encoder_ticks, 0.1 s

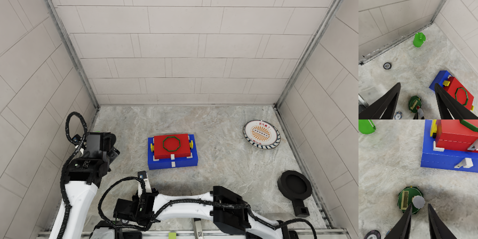R joints 83 138 115 -54 43 66, 176 189 68, 69 9 -72, 18 -98 5, 29. L joints 0 54 58 -56 -20 -48, 249 353 237, 59 32 -74, 70 -65 28, 67. Camera -122 66 886, 65 -1 -76, -1 -100 1
2993,3623,3362,1438,2535,2802,29,2044,2657,2713,1406,1822,1504,67

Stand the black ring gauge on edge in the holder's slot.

2994,3548,3346,1407,2536,2802,28,2020,2651,2614,1473,1696,1422,68
